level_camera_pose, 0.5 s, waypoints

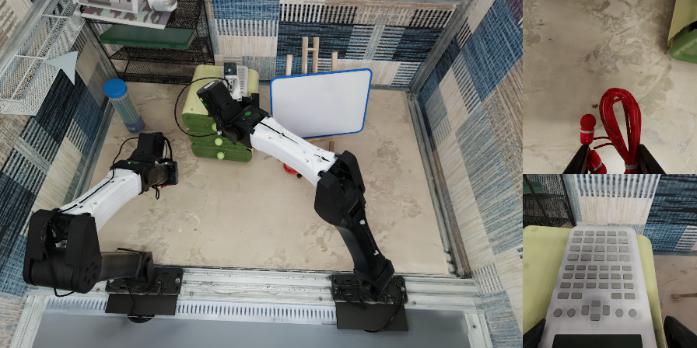R -66 665 610, 2 45 89, 100 -2 -1, 92. L -277 834 456, -2 87 49, 100 -1 7, 35. Camera 907, 1 88 48, 100 -1 0
R484666403502545589600498499092 L431708364498587549600499507035

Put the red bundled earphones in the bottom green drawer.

R475662382509540591600499491087 L415709373495584553599500510030
